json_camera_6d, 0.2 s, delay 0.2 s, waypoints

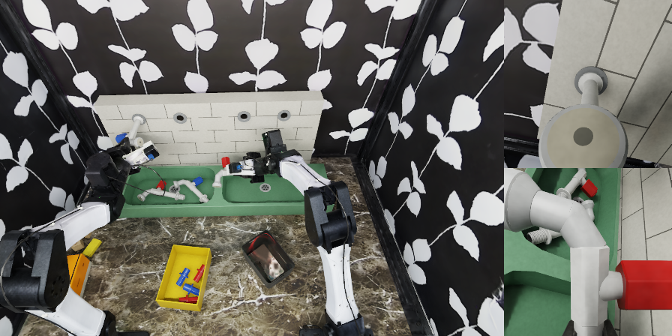R -52 13 970, -79 18 59, -15 -98 10, 18. L -387 -76 868, -6 -74 67, 29 63 72, 20. Camera 889, 0 -67 -74
{"right": {"position": [-0.052, 0.013, 0.970], "rotation": [-0.597, 0.004, -0.802, -0.145, -0.984, 0.103], "gripper": 0.018}, "left": {"position": [-0.387, -0.076, 0.868], "rotation": [0.955, -0.237, -0.177, 0.289, 0.633, 0.718], "gripper": 0.020}}

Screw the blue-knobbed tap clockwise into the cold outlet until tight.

{"right": {"position": [-0.053, 0.013, 0.969], "rotation": [-0.600, 0.005, -0.800, -0.144, -0.984, 0.101], "gripper": 0.000}, "left": {"position": [-0.385, -0.075, 0.870], "rotation": [0.953, -0.237, -0.189, 0.300, 0.640, 0.708], "gripper": 0.094}}
